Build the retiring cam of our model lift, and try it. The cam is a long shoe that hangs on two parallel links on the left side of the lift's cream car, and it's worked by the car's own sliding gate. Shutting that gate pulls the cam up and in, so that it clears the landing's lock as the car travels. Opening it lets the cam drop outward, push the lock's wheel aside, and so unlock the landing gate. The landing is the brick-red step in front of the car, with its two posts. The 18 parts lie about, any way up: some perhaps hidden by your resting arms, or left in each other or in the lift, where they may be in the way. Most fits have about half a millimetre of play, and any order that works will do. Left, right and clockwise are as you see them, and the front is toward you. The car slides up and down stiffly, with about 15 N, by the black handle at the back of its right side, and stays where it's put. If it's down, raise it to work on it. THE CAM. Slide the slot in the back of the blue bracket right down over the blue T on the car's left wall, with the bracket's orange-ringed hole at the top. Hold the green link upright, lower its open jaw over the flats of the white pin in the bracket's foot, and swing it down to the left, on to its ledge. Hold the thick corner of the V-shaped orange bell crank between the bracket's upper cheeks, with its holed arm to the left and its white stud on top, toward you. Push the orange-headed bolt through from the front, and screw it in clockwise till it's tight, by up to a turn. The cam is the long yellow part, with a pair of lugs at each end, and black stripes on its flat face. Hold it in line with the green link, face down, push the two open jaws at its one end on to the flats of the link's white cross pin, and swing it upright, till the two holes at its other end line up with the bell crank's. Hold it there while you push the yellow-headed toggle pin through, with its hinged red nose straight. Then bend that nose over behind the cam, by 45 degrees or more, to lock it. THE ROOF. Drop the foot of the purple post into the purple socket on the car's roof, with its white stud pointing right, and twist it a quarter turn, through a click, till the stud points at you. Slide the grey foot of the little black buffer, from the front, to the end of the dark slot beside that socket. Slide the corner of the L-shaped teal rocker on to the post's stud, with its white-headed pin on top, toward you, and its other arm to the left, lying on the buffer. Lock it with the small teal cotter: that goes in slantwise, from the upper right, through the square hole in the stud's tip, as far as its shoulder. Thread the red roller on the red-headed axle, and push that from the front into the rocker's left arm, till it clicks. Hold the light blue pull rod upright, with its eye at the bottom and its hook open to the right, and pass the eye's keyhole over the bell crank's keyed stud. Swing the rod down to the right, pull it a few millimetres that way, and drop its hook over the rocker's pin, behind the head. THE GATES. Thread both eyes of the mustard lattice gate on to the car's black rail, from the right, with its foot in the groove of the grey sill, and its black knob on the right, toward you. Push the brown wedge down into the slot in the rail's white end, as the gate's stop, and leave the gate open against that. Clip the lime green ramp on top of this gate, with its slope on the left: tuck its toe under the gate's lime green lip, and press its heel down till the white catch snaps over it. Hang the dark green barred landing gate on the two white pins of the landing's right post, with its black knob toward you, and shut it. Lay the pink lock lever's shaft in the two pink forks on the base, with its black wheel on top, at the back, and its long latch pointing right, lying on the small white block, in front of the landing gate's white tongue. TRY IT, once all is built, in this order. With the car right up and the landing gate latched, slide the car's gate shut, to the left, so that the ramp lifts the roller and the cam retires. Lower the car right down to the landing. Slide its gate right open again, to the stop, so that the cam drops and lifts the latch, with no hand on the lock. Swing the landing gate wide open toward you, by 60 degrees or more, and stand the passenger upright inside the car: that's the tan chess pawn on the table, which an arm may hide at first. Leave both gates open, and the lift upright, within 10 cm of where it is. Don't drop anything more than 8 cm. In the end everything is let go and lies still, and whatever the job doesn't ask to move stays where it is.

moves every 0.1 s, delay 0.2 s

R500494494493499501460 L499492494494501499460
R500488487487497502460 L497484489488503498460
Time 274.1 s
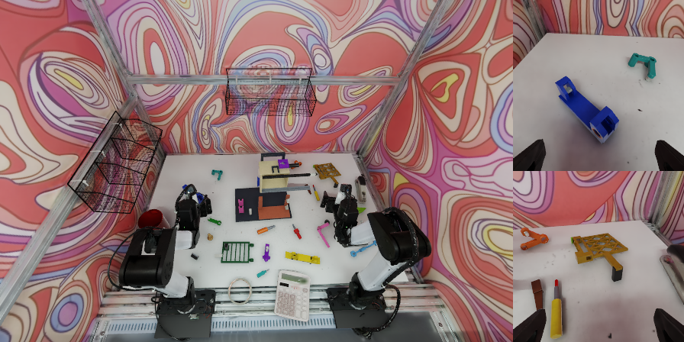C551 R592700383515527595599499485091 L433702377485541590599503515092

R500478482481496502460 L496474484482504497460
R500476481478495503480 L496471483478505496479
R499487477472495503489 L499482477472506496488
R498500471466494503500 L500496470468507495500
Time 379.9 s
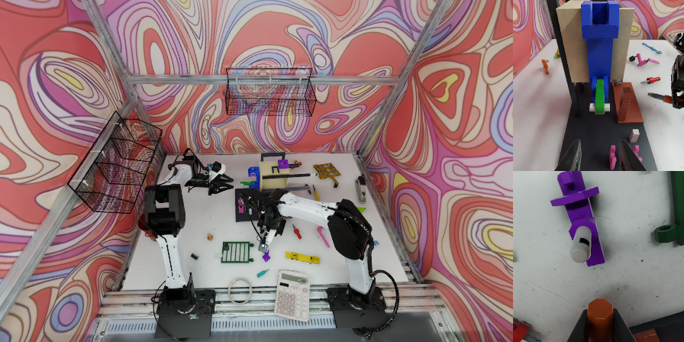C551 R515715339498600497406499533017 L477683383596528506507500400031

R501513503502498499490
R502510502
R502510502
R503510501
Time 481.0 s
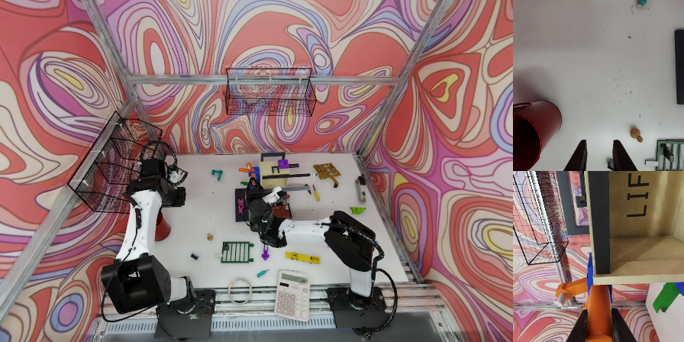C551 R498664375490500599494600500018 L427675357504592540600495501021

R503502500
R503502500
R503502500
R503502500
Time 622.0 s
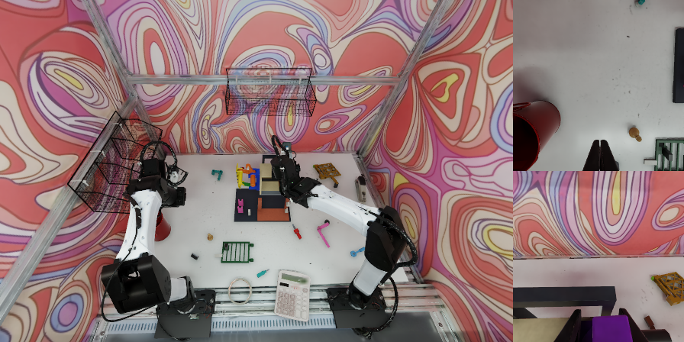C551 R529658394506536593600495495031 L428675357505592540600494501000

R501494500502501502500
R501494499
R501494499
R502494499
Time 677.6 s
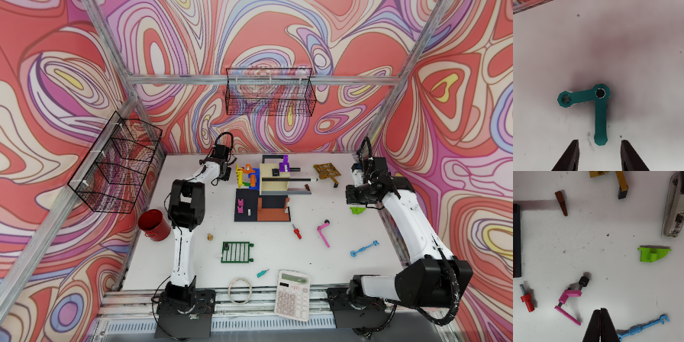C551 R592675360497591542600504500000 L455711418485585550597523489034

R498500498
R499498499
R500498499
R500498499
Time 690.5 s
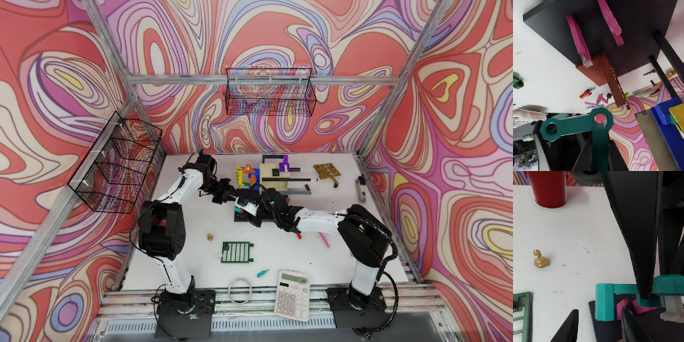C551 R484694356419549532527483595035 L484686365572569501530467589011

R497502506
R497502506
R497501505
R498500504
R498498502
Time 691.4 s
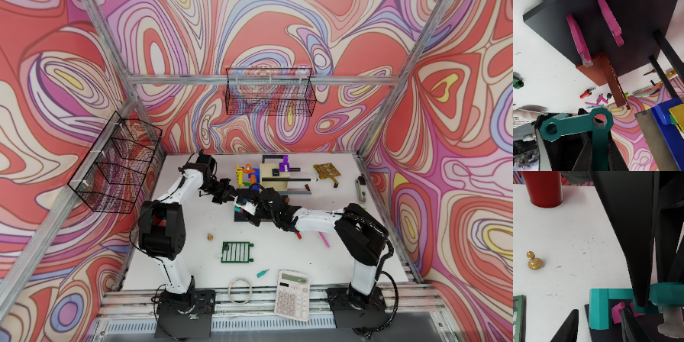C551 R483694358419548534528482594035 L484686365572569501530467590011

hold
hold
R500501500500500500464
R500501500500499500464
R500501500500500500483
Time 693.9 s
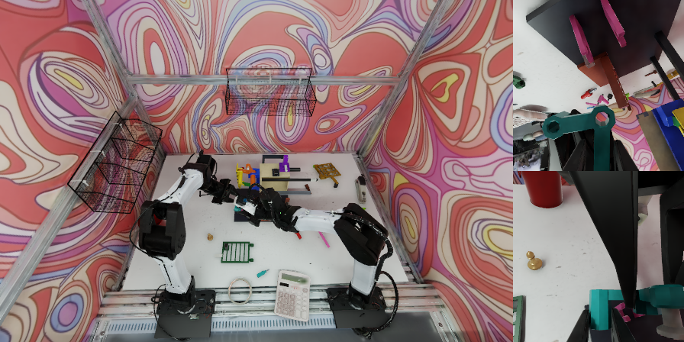C551 R483695358419548533528482594018 L483687364572569499531470590022

L480474503
L482476500
L489484498
L495490498
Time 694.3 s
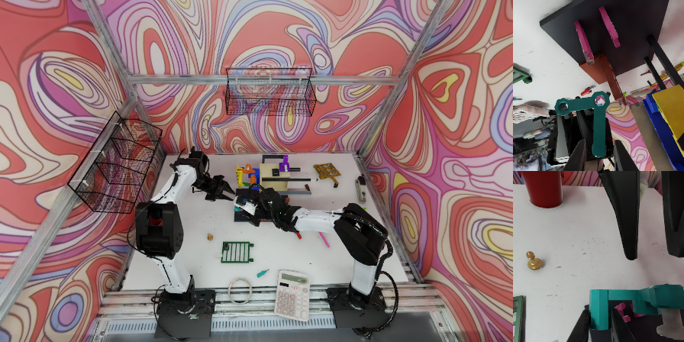C551 R483695358419548534528482594017 L477680365572570501529468590022

L499495498
L500496500
L500496502
L500496503
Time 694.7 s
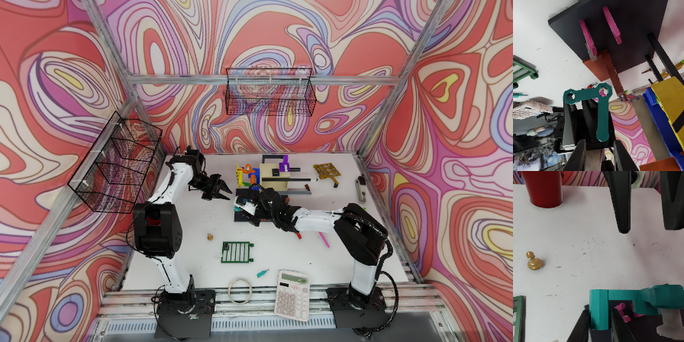C551 R483695358419548534528482594017 L475679364571570500530469590022

L500496503
L500496503
L500497501
L501498501
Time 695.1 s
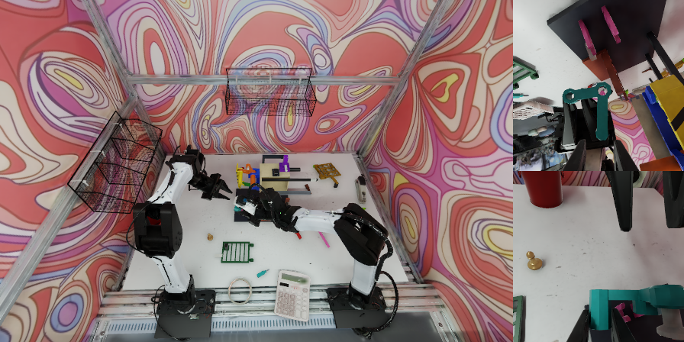C551 R483695358419548534528482594018 L475678364572570500531468589022

hold
hold
hold
L495500499502502503500
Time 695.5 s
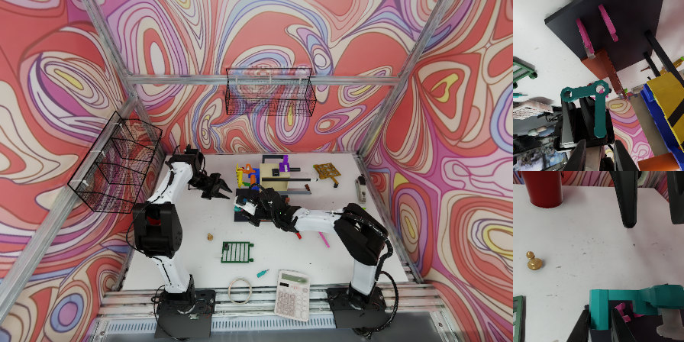C551 R483695358419548534528482594018 L475678365572569500531467589022

L490500498505505506500
L483500497508509510500
L478502496510511513500
R496493496498505499490 L473503494512513516500
R491487492495511497490 L470505493513514518500
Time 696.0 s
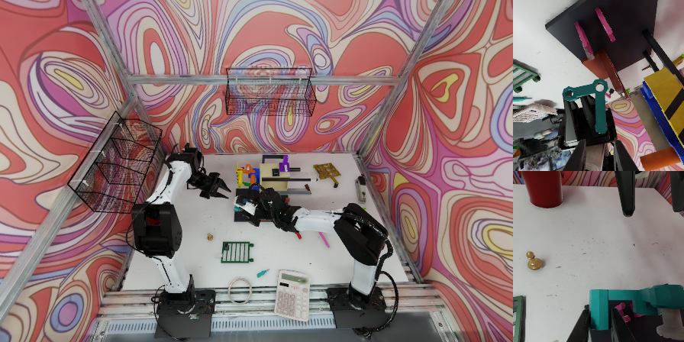C551 R483695358419548534528482594018 L473676365569572501538463585022

R490478488492516495490 L467503492514516520500
R490466487491519494490 L466500492516517521500
R500455491490522493490 L466496492518518521500
R510454493488523490490 L465494491519518521500
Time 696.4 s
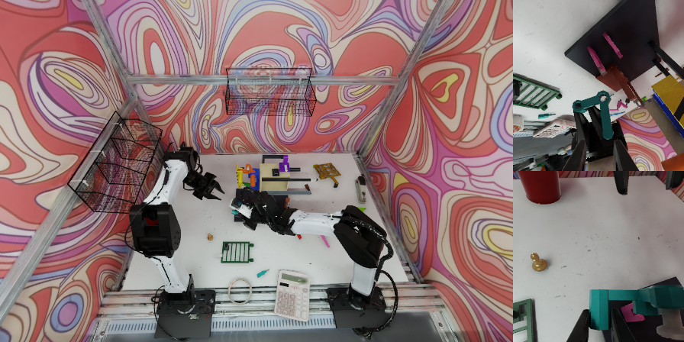C551 R479693353425555538536486592018 L465679364559581500554461575022

R524460492486523487490 L465493492519518522500
R533467489485523484490 L464496491518517522500
R541474486486523482490 L464499491517517522500
R545475485487523481490 L464501492517517522500
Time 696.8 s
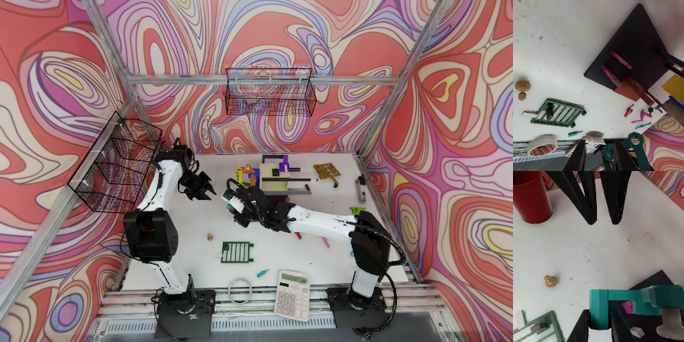C551 R479678351437563546553491585018 L456676362545589507571460557022

R548477488490523483490 L464501495518518522500
R550477491493524484490 L464500497519518522500
R550479497496526486490 L463499498519518522500
R548478501499527487490 L463498499519517522500
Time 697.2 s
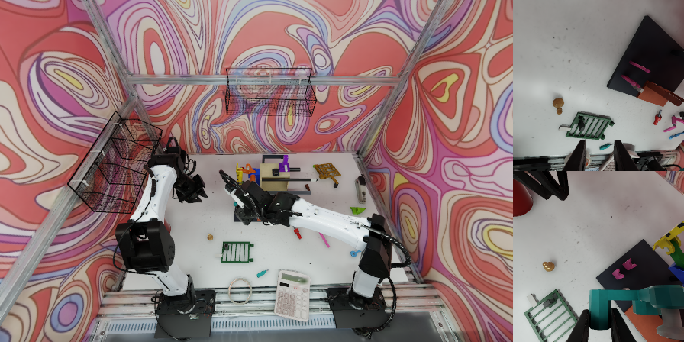C551 R486671349454574549566491575018 L449677360533593513584465542022

R545480508503528490490 L464497500519517522500
R543484513505529491490 L465497501519517522500
R543491518505529493490 L467497502519516521500
R542492521506529494490 L468496503518515521500
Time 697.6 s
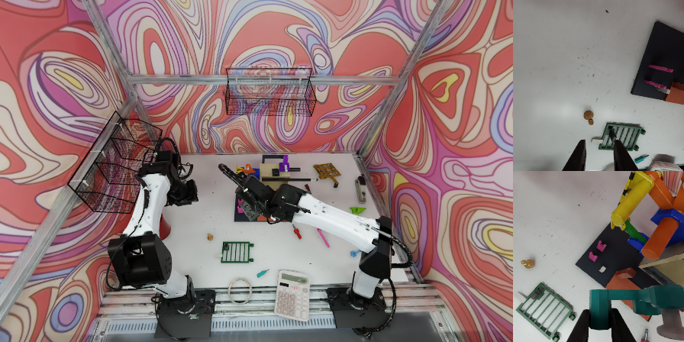C551 R498662350475577559583485554018 L439677357520595523595475521022

R544494526506529496490 L470496504516513519500
R543495527506528496490 L472495506514511516500
R536496523505522497490 L477496506511508513500
R531496519504518497490 L484496506509505510500
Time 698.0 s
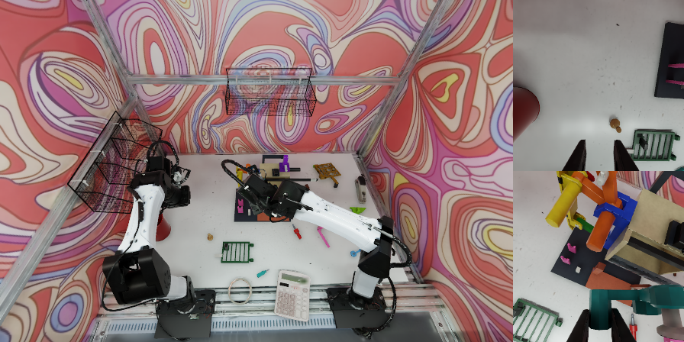C551 R508659356492574567593482531018 L431676356511594533599486506022

R527496515503515497490 L490497505507503508500
R526496513502514497490 L493497504506501506500
R521496511502511497490 L493497503505500505500
R519498509502510496490 L493497503505499505500
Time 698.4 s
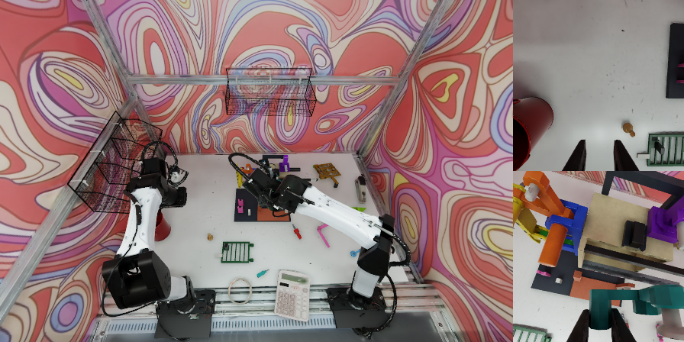C551 R514658360500572570597483518018 L429676357509593536599490501022

R517499508501509496490 L493497502505499505500
R517499508501509496490 L494497502504499504500
R516499508501508496490 L496497502503499503500
R512499509501506495490 L497499502
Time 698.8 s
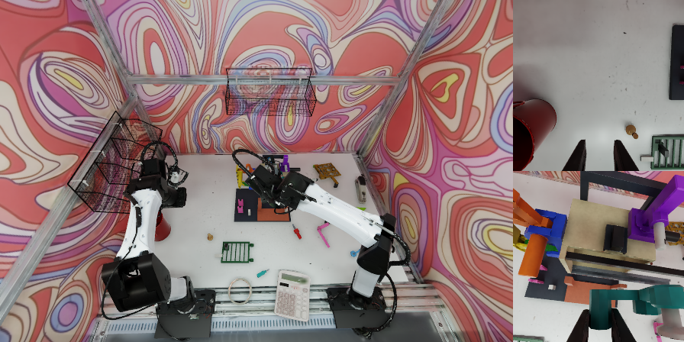C551 R518657362505571570598484509018 L428676357506592539600493500022

R508499510501505495490
R506500512501505495490
R507501509501504495490
R508501506500504495490
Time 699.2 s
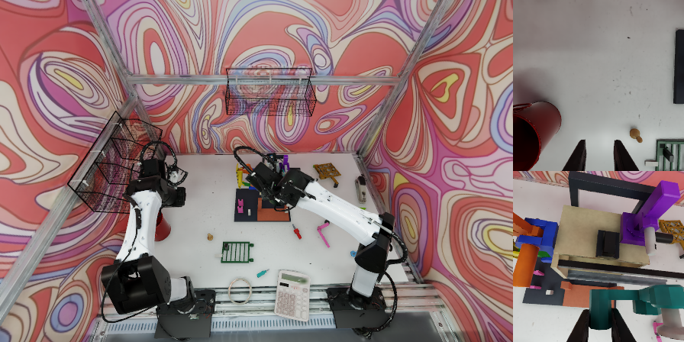C551 R518656364506571570599485506018 L427675358504591540600495501022

R509500504500503495490
R508500503501503495490
R509501503501503495490
R509501503500503495490
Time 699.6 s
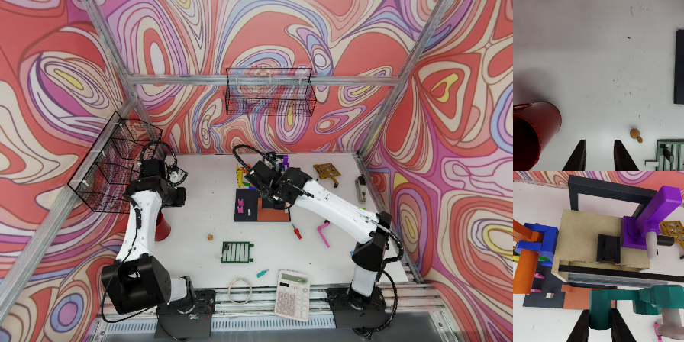C551 R518657365507571570599485506018 L427675358504591540600495501022

R507501503500502495490
R505501502500502497490
R503500501
hold
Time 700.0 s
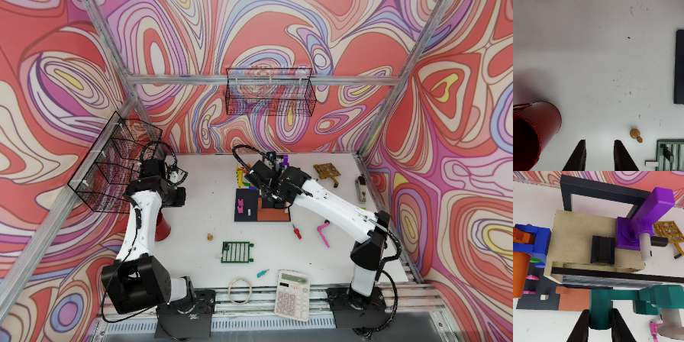C551 R520657366511570570598481504018 L427675358504591540600495501022

hold
hold
hold
hold
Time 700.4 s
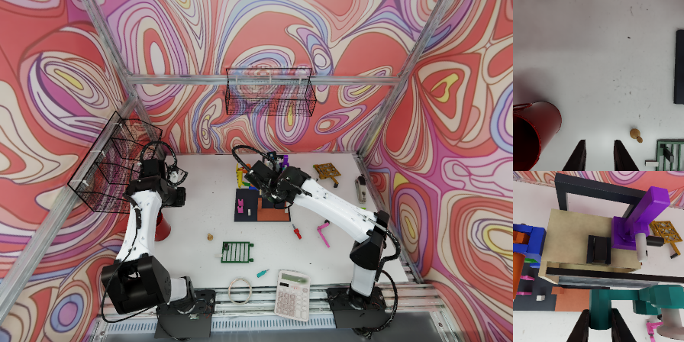C551 R520657366512570570598480503018 L427675358504591540600495501022

hold
R500501503
R501502506499500500490
R501503508
R500503509498499500490
R498504508497498500490
R497504507497498500490
R496504504497497500490
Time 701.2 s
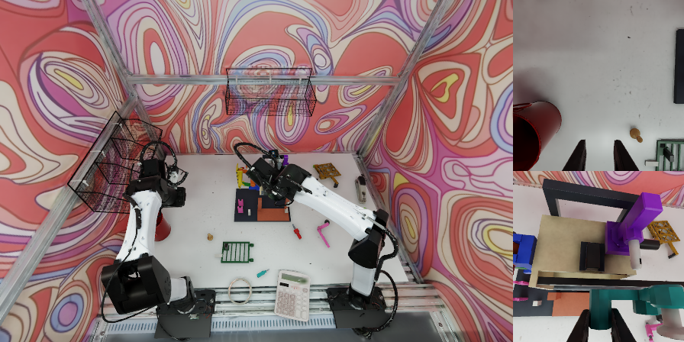C551 R522657369514570570598480500018 L427675357504591540600495501022

R496505500497496499490
R495504498497496499490
R495504497497496500490
R496504497497497500490
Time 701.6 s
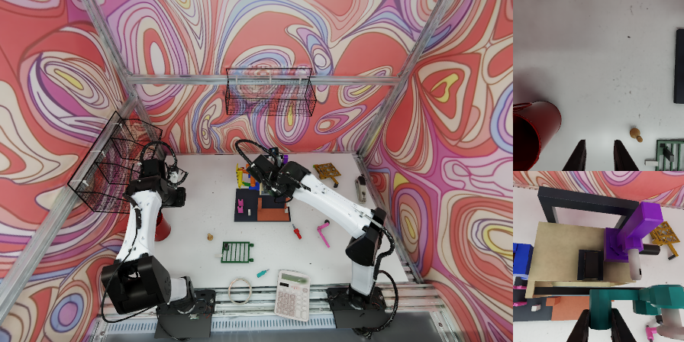C551 R522657371515570570598480500018 L427675357504592540600495501022

R496504497497497500490
R497504498498497500490
R498503498
R498502499
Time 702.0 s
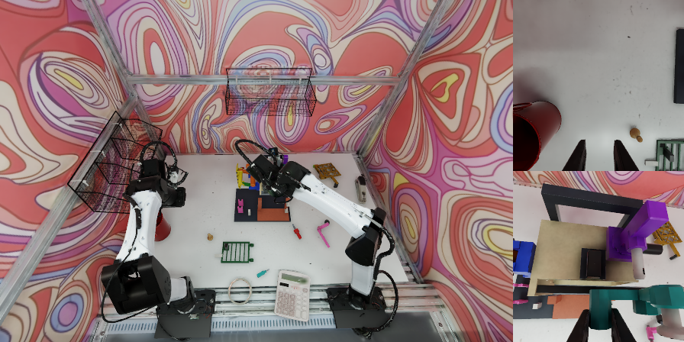C551 R521658370513571569598480502018 L427675357504592540600495501022

hold
hold
hold
R501500503
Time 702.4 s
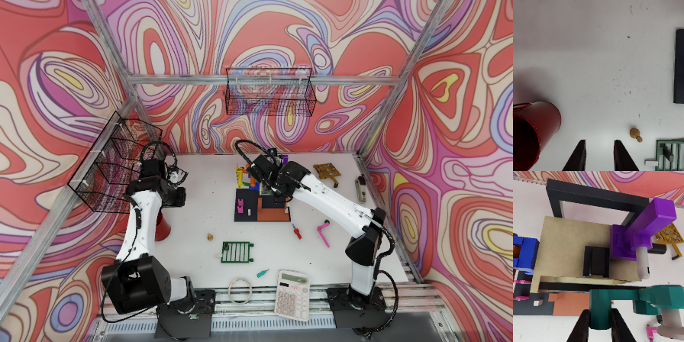C551 R521658370512572568598480503018 L427675357505591540600495501022

R501500506501501501490
R501499506
R501499508502501501490
R500499509
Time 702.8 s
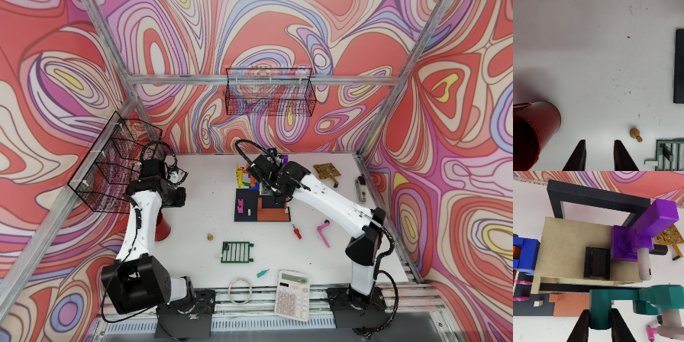C551 R521658371512572569598481503018 L427675357505591540600495501022

R500500507
R500500505
R499500503
R499500503
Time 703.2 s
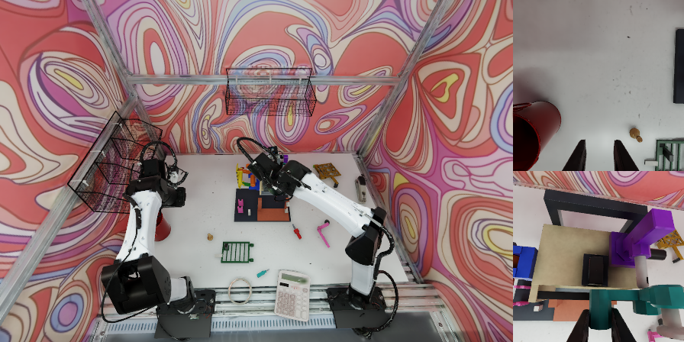C551 R521657372512571569598481503018 L427675357505591540600495501022

R499500503
R499500503
R499499502
R500499502
R500499502
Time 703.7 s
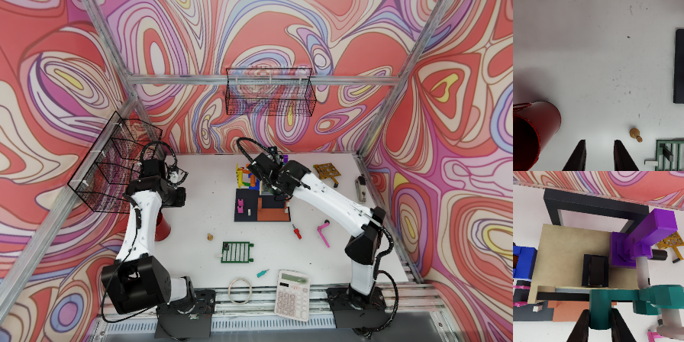C551 R521658373512571569598481503018 L427675357505591540600495501022

R500499502
R500499502
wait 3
R501500503501500501490
R501500504
R501500504
R501501502
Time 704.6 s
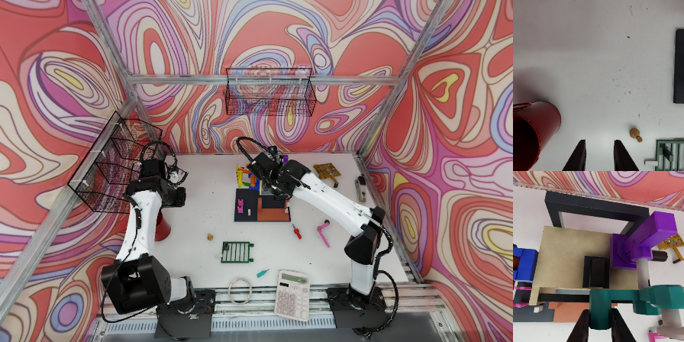C551 R521657373511571570598481503018 L427675357505591540600495501022

R501502500
R499503497
R499503496
R499503496
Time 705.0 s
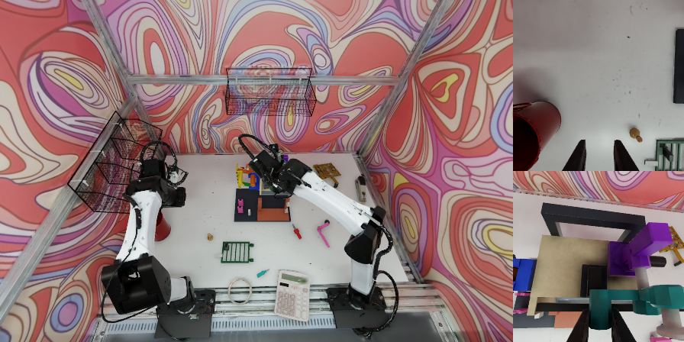C551 R521657375511570571598483501018 L427675357505591540600495501022

R500503496
R501502497
R501501498
R501501498
R501501497
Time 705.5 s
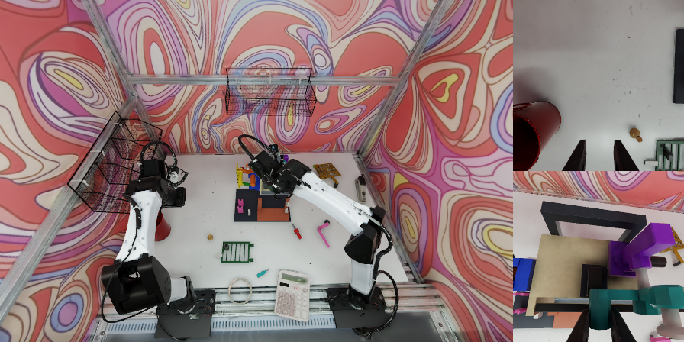C551 R521657375512570571598482501018 L427675357505591540600495501022

R501501497
R501501498
R501501498
R501501498
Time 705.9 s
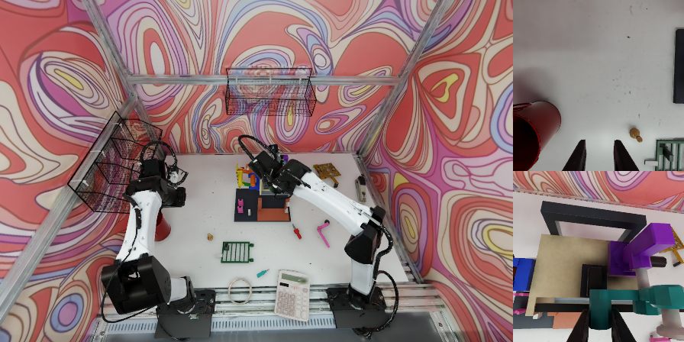C551 R521657375512570571598482501018 L427675357505591540600495501022

R501501498
R501501498
R500501502
R499501506
R499501509
R498501508
R497501511
R496502514
R496502517501500499490
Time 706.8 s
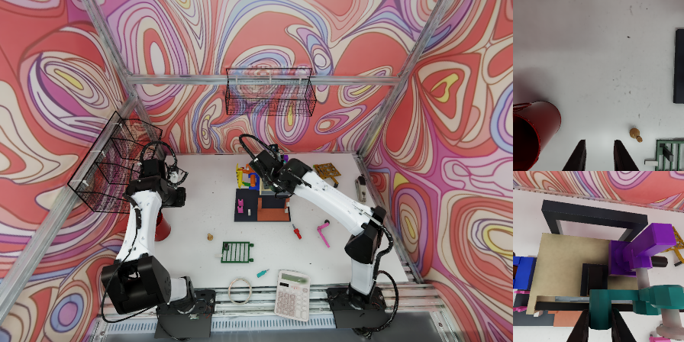C551 R521657375510571570598482503018 L427675357505591540600495501022

R496502518
R496502516
R496502514
R497502512
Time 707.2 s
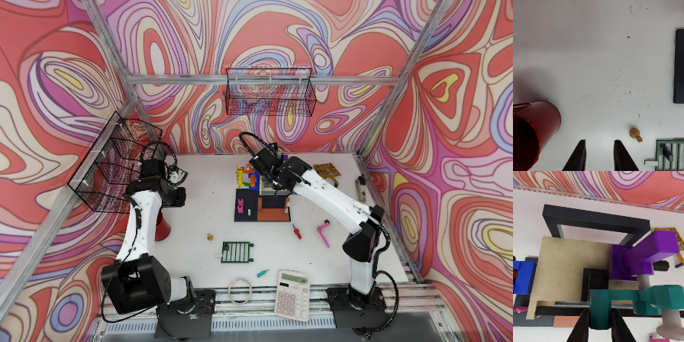C551 R521657377510571569598482504018 L427675357505591540600495501022

R497502512
R497502511
R497502511
R497502509
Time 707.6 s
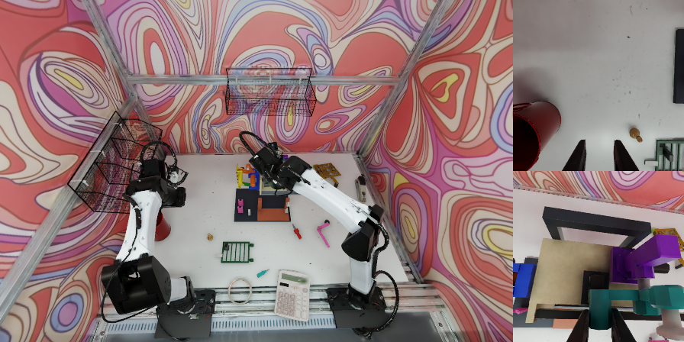C551 R521657377510571569598482504018 L427675357505591540600495501022

R498502506
R498502503
R498502501
R498502501
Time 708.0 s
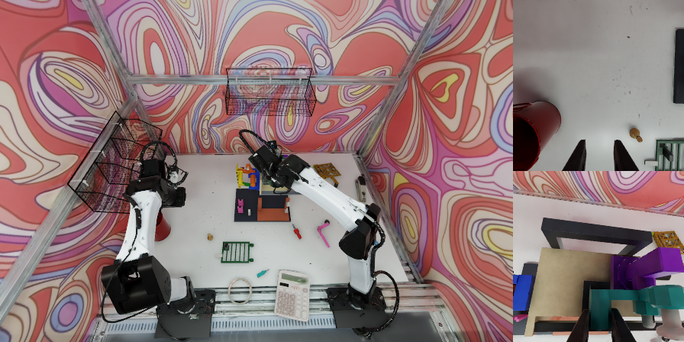C551 R521657380511570570598482503018 L427675357505591540600495501022

R498502501
R498502501
R499502501
R499502501
R499502501
R499502501
R499502501
hold
R499501501500500500514
R499501501500500500512
R499501501501500500510
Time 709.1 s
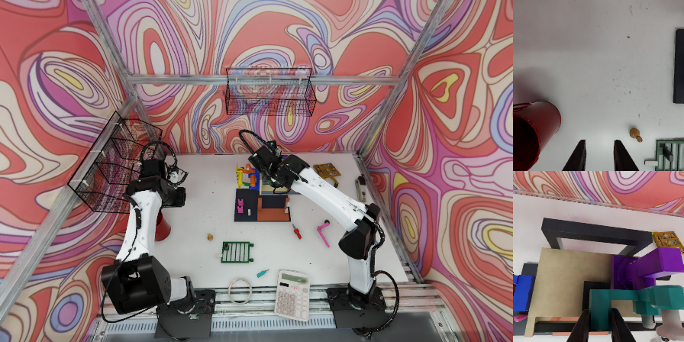C551 R521657380511570570598481503018 L427675357505591540600495501022

R502493498
R502488496
R504487496
R504488496
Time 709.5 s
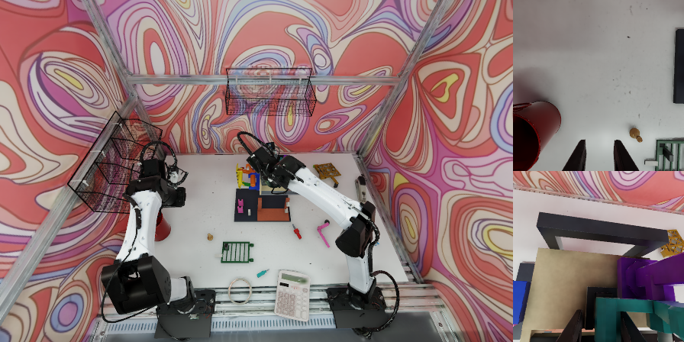C551 R520661381513571569598480503029 L427675357505591540600495501022

R504488496
R504488497
R503490498
R502494498
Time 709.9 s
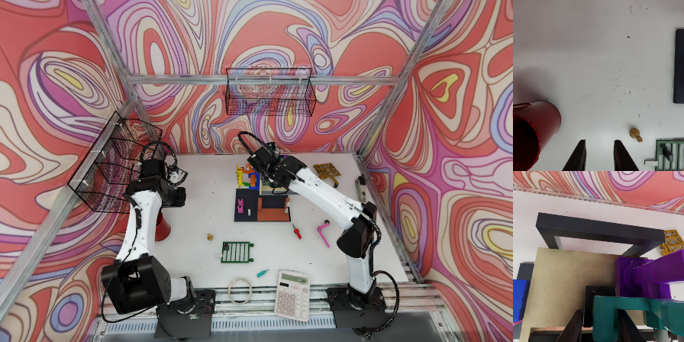C551 R520660381512571570598481502029 L427675357505591540600495501022

hold
hold
hold
hold
